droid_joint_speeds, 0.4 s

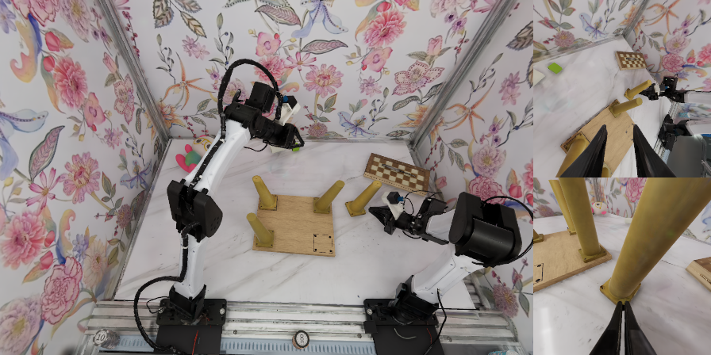R joints -27 102 30 15 -64 -54, 325 -297 46, 62 70 -36, 75 -66 0, 5. L joints -26 120 132 -62 34 -4, 418 -8 299, 24 -73 -64, -63 -62 47, 34. Camera -148 75 858, 61 1 -79, 0 -100 -1

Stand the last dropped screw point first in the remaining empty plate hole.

[0.03, 0.12, 0.08, -0.02, 0.00, -0.02, 0.99, 0.00, 0.00, 0.00, 0.00, 0.00, 0.00, 0.64]
